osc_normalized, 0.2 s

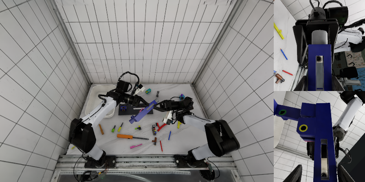R 258 -54 295, -9 99 6, -44 -10 89, 52. L 260 0 310, -24 -94 -23, -45 -10 88, 32. Camera -120 61 893, 65 0 -76, 0 -100 0

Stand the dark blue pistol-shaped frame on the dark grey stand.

[-0.007, 0.028, 0.004, 0.001, 0.005, 0.006, -0.11, 0.000, 0.000, 0.000, 0.001, -0.004, 0.001, 1.00]
